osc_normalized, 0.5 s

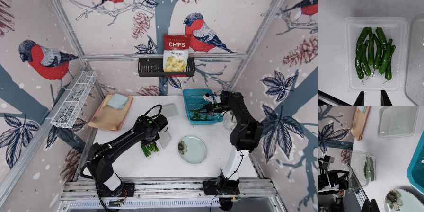R 398 -212 222, 9 89 -45, 21 -46 -86, 0. L 238 118 156, 21 13 -97, 43 -90 -3, 20. Camera -107 60 898, 64 -1 -77, -2 -100 0

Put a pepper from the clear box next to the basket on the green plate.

[0.003, -0.001, 0.014, -0.002, -0.016, 0.003, 1.00, 0.078, 0.045, -0.292, -0.003, 0.019, -0.014, 0.59]
